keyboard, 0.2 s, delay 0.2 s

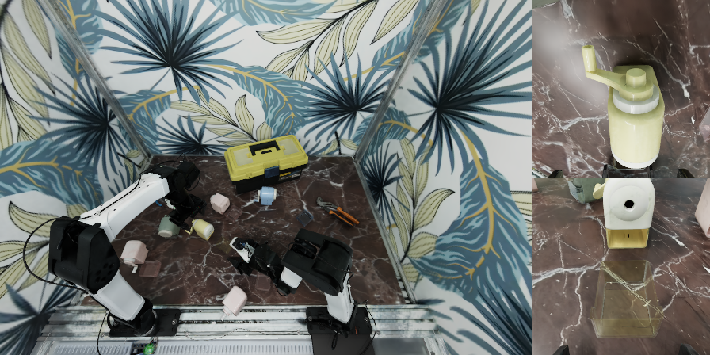R -106 775 257, -80 39 45, 49 0 87, 68. L -250 677 332, 12 99 -10, 51 2 86, 68. Camera 801, 1 78 62, 100 -1 0

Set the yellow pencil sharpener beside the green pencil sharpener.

-
